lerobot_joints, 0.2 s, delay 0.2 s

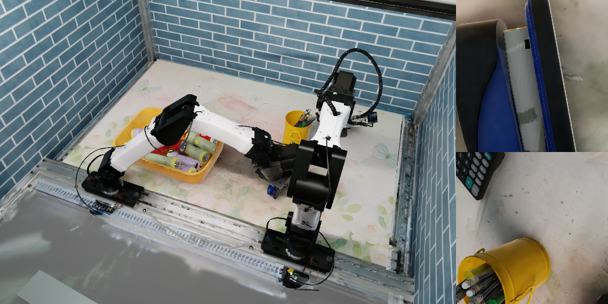R joints 0 70 63 -45 0 71, 327 -303 212, 60 0 -80, -75 -33 -57, 40. L joints -72 139 111 -44 -23 -47, 222 -186 23, 45 -16 -88, -36 -93 -2, 48. Camera -590 -328 992, 65 26 -72, 37 -93 0
{"right_j1.pos": -0.1, "right_j2.pos": 69.9, "right_j3.pos": 62.8, "right_j4.pos": -45.3, "right_j5.pos": 0.0, "right_j6.pos": 70.6, "right_grip.pos": 43, "left_j1.pos": -72.1, "left_j2.pos": 138.9, "left_j3.pos": 111.1, "left_j4.pos": -43.7, "left_j5.pos": -22.6, "left_j6.pos": -47.2, "left_grip.pos": 51}

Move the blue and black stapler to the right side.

{"right_j1.pos": -0.1, "right_j2.pos": 69.9, "right_j3.pos": 62.8, "right_j4.pos": -45.3, "right_j5.pos": 0.0, "right_j6.pos": 70.6, "right_grip.pos": 43, "left_j1.pos": -72.0, "left_j2.pos": 138.5, "left_j3.pos": 111.1, "left_j4.pos": -43.7, "left_j5.pos": -22.5, "left_j6.pos": -47.5, "left_grip.pos": 83}
